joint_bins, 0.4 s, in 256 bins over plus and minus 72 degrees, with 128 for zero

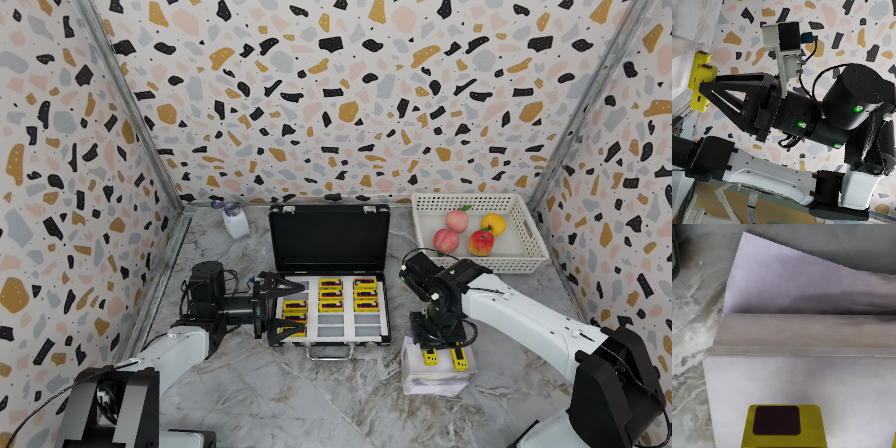R joints 35 89 68 -69 -1 33, 218 -150 112, 0 0 -100, 4 -100 0, 24. L joints -3 77 32 19 80 -84, 257 125 199, 10 -99 -7, 36 -3 93, 94. Camera -126 47 873, 67 0 -74, 1 -100 0

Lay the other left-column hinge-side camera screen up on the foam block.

128 129 119 137 128 128 49 128 128 128 128 128 128 254
